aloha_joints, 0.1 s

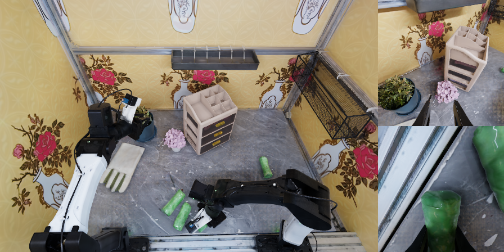R joints 67 98 53 -39 -10 -58, 95 -22 26, -11 15 -98, 81 58 0, 30. L joints 0 70 68 -23 32 14, 368 214 344, 76 -54 -35, -58 -82 0, 29. Camera -140 63 885, 65 -2 -76, -2 -100 1
[0.003, 1.215, 1.182, -0.408, 0.566, 0.248, 0.32, 1.161, 1.713, 0.930, -0.685, -0.175, -1.020, 0.33]

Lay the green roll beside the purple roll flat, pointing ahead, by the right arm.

[0.003, 1.215, 1.182, -0.408, 0.566, 0.248, 0.33, 1.159, 1.708, 0.931, -0.703, -0.179, -1.015, 0.00]
